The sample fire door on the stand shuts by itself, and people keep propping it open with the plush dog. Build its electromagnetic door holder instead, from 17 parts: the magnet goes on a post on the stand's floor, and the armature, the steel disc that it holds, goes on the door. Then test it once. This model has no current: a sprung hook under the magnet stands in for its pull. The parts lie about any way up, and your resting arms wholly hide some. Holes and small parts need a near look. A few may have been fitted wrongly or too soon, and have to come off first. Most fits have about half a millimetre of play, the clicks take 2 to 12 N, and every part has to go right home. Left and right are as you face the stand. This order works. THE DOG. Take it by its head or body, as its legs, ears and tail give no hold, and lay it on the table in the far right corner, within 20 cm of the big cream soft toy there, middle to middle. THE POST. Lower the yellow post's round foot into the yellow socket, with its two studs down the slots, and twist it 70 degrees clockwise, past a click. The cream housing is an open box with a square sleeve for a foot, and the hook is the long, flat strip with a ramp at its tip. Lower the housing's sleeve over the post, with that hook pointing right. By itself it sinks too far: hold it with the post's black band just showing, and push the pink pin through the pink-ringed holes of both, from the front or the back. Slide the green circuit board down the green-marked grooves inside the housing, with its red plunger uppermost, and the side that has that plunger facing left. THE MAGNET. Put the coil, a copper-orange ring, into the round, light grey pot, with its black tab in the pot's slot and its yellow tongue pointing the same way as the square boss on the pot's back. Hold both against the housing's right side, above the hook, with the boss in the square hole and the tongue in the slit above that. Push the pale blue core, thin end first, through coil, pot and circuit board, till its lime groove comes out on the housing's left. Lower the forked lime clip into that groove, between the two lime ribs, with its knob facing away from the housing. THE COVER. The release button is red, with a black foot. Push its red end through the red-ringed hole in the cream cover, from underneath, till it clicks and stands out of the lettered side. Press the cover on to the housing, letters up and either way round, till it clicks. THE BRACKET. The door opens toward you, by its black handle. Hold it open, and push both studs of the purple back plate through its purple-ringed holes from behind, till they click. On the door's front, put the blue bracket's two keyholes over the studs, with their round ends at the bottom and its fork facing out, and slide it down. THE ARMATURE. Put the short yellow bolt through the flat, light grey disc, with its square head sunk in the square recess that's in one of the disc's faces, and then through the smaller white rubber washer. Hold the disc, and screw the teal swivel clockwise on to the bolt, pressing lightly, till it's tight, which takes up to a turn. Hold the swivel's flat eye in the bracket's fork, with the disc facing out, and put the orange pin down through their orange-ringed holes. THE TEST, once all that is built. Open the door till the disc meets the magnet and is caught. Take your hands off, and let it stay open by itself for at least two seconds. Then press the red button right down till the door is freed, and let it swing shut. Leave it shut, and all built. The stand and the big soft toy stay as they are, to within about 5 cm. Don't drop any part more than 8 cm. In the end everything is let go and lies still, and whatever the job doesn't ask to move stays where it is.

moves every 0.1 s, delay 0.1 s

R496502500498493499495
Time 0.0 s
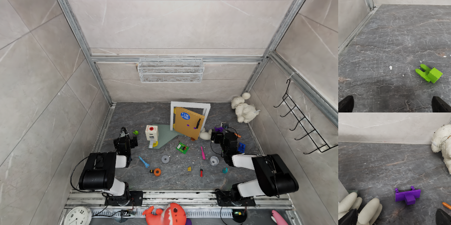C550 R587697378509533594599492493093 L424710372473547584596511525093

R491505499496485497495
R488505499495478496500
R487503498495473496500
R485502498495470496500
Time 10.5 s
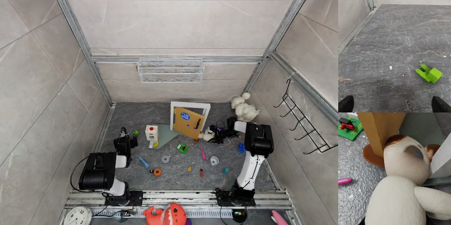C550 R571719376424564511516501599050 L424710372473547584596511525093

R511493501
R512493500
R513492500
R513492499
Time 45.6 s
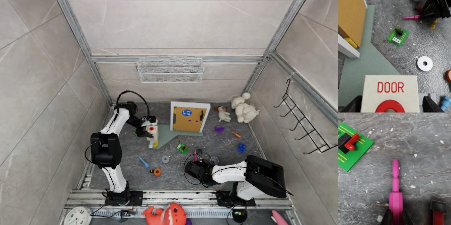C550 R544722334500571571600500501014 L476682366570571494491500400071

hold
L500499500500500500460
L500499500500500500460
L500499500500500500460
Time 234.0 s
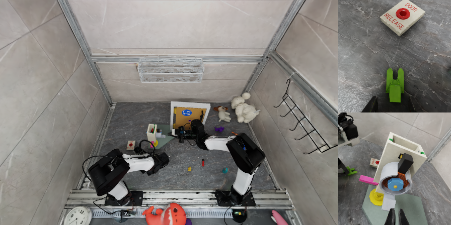C550 R499685363404522518508460591007 L454719335450571550571501570035

L499506510
L499506509502500499500
L500504507
L500503507
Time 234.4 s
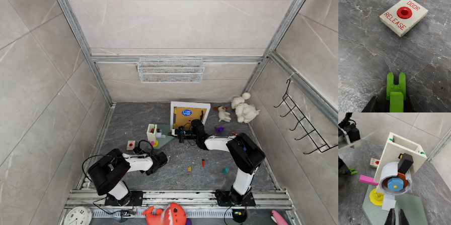C550 R499685363404522518508460591007 L453721336450571549571501571035

L499503507
L499502506
L501501505
L502500505
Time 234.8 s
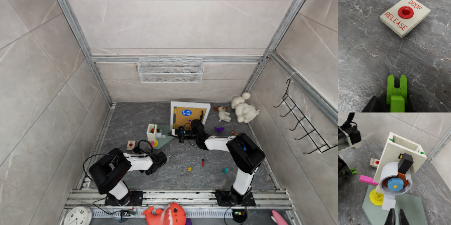C550 R499685363404522518508460591007 L452722337450571549571501571035

L502500505
L502500505
L501500504
L501500502
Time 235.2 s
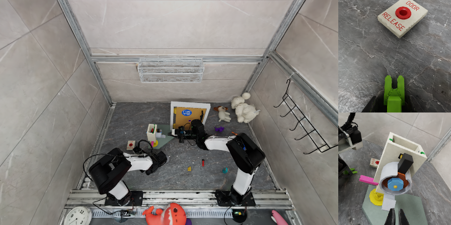C550 R499685363404522518508460591007 L452722338451571550571499570035

hold
hold
L500500500499500500466
L500500500499500500466
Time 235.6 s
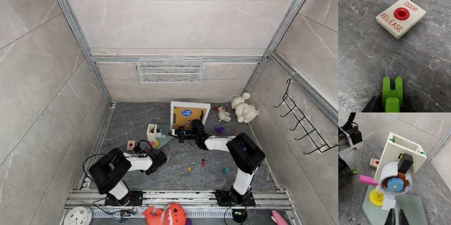C550 R499685363404522518508460591007 L452722338451571551571499570025

L500500500499500500485
L500500499499500500488
L500500499499500500488
L500500499499500500488
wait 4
R507505498494506498530 L501491499498500500490
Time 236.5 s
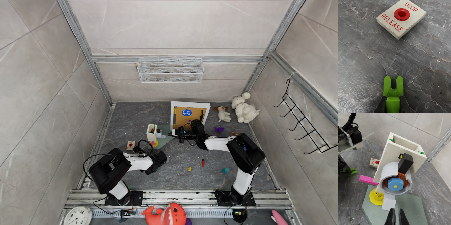C550 R499685363404522518508460591007 L452722338451571551571500570013

R513511495488511495530 L501481499497501501490
R522514489483516493517 L501476500495502496490
R526513486481519491500 L501475501492502491490
R529513485480520490500 L496478507491501485490
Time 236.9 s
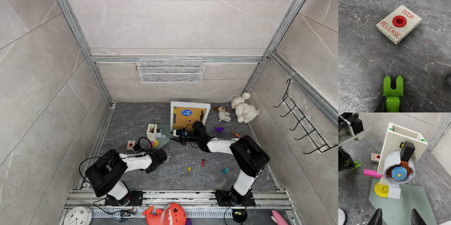C550 R504688361407528524515469594036 L452717339451572550572500570013

R529516485479520490500 L494481514490501480490
R529520484478520489500 L492483514488499477490
R530524484476521488500 L493483513487499476490
R531525483476521488500 L498484512487499475490
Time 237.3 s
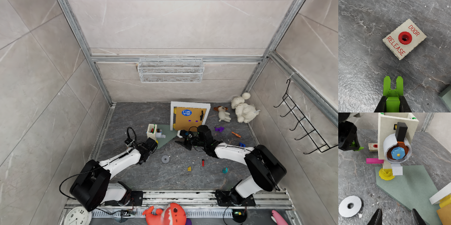C550 R512689356415540534530483594036 L446710343461583540565495576013

R531524483477520488500 L500485512487499474490
R532524482477520488500 L504483512488498473490
R531523482478520488500 L506482513489498473490
R529518484479520489500 L510482513489497473490
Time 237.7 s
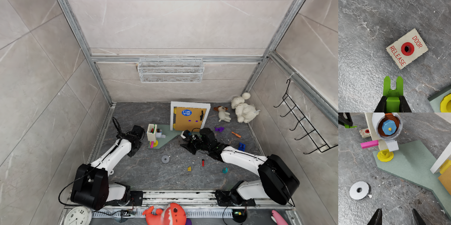C550 R521692351426554540546498589036 L441705347477594526556491582013

R527513487480519489500 L511481512490496472490
R527513488480519489500 L514480512490495472490
R526511488481519489500 L516478511490495472490
R525507489482519490500 L519477510490494472490
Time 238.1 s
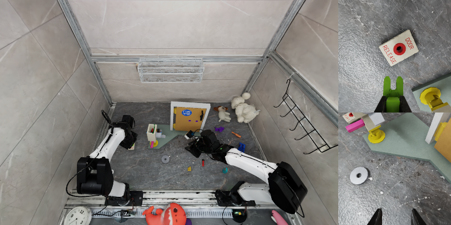C550 R529695347439568541562508578036 L440699353497599515546488588013

R525506488482519490500 L521476510490493472490
R526508491482520490500 L522476509490491471490
R528510492481520490500 L524475509490490471490
R528511492481520489500 L526474508489489472490
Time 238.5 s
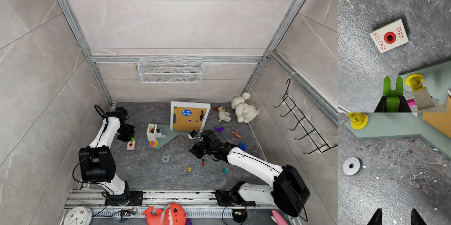C550 R536697344452579538575515564036 L442693358519598506536488592013

R527510492481520489500 L529473508489489472490
R526511493481520489500 L531472508489489471490
R526513492480520488500 L532472507488489471490
R525513491480519488500 L534471506488488471490
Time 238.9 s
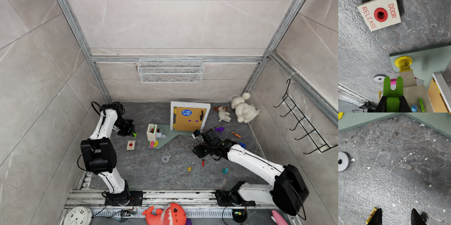C550 R542698342464588532586518547036 L446686362539592499525490596013

R524512491480519488500 L536470507488488471490
R524511492480519488500 L538473507489490473490
R524511492480519488500 L539476508490492475490
R523511491479519488500 L536482506492493478490
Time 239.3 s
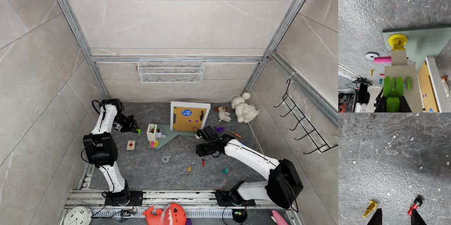C550 R547701341476595521594518528036 L453680365557582495515495599013

R523511490479518488500 L532485505493494481490
R520510489478518489500 L526487503495495485490
R517510487477517491500 L519489502496496488490
R517509488477517490500 L514490502497497491490
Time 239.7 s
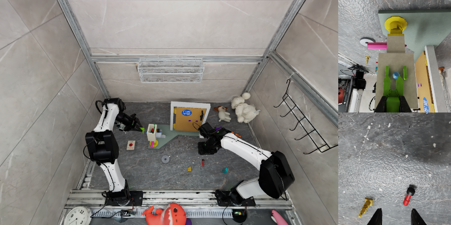C550 R551703341486599508599514507036 L459679366566574493512498599013

R517509488477517490500 L512491502498497492490
R515510491478516490500 L512491502498497493490
R513511493479516491500 L512491501498497493490
R510514492484511493500 L510492501498498494490
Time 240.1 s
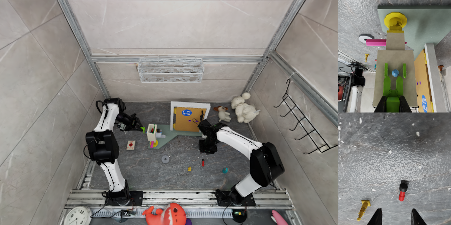C550 R555705342492599493599507489036 L460678366568573494510499599013

R508516490488507494500 L507494501499499495490
R506516488491503496500 L504496501499499497490
R506517488491501496500 L502499500
R506516487491501496500
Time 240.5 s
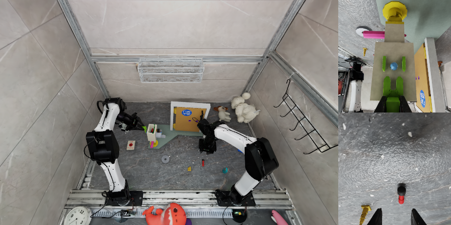C550 R555708342494599488598504481036 L462676367572569494509500600013

R506516487491500496500
R506515485492499496500
R506516484492499496500
R506517483492498496500
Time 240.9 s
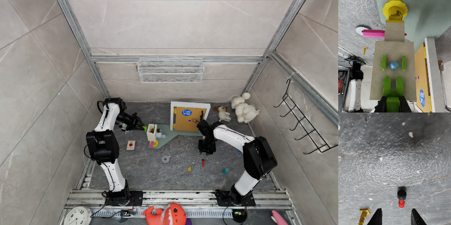C550 R556711342494599487598503481036 L463676367572569494508500600013

R506514484492498496500
R505511486492498497500
R505509487493499497500
R505509486492499496500
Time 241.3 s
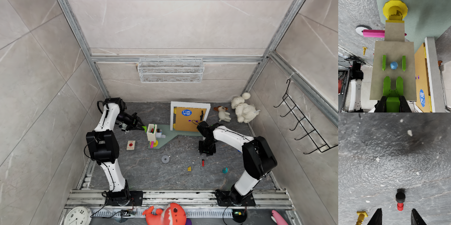C550 R556712341494599487598503481036 L463676367572569494508500600013

R506509486492498496500
R506508486492499496500
R506507488493499497500
R505503490495499497500
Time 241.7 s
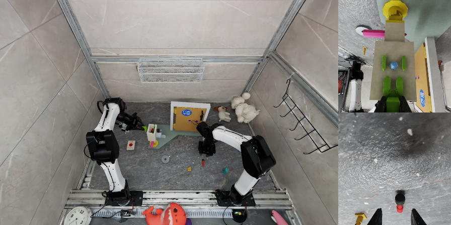C550 R556714341495599485598502481036 L463676367572569494508500600013

R503501493497499498500
R502500496
R501500498
hold
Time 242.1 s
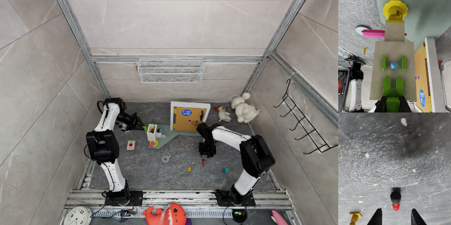C550 R557714339497598481598500481036 L463676367572569494508500600013

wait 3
L501501500
L502501500501501502490
L504502500
L504502501501500503490
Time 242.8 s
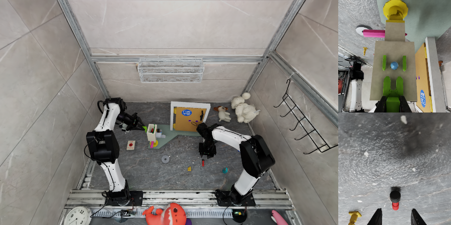C550 R557714338497598481598499481036 L463676366572569493509500600013

L504502502501500504490
L504503502502499504490
L504502502502499504490
L503501503502499504490
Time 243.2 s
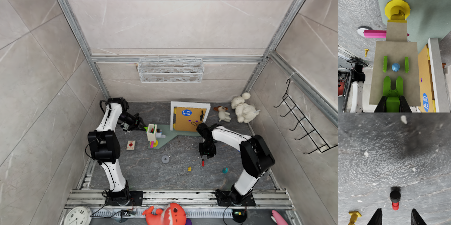C550 R557714338497598481598499481036 L465677366570571491511502599013

L501498503503499503490
L500497503503498502490
L500496503504498501490
L500496503504499500490
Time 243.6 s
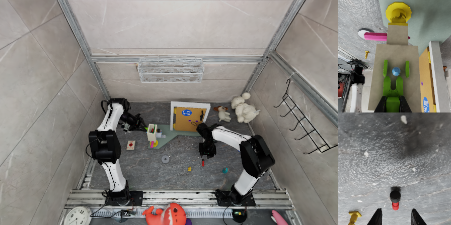C550 R557714338497598481598499481036 L466679366568573491510503599013

L500496502504499500490
L500494502504499500490
L500494501
L500495500
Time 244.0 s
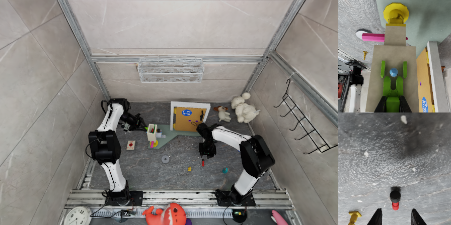C550 R557714338497598481598499481036 L466679367568573492510501600013

L500498500
hold
hold
hold
